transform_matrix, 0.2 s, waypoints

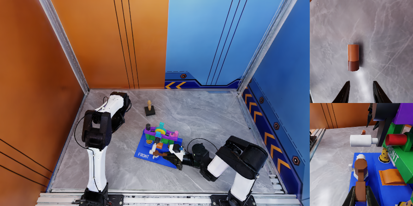R 204 1 66, 27 93 -25, 96 -28 1, 14. L 349 311 67, -24 43 -87, 86 -31 -39, 38. Camera -135 49 872, 66 1 -75, 1 -100 -1
right matrix: 0.061 0.961 0.270 0.204 0.244 -0.276 0.930 0.001 0.968 0.009 -0.251 0.066; gripper: 0.014
left matrix: 0.443 0.864 -0.239 0.349 0.846 -0.315 0.429 0.311 0.296 -0.392 -0.871 0.067; gripper: 0.038

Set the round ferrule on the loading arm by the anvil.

right matrix: 0.061 0.961 0.269 0.204 0.243 -0.276 0.930 0.001 0.968 0.009 -0.250 0.067; gripper: 0.000
left matrix: 0.411 0.842 -0.350 0.326 0.903 -0.428 0.032 0.321 -0.122 -0.329 -0.936 0.081
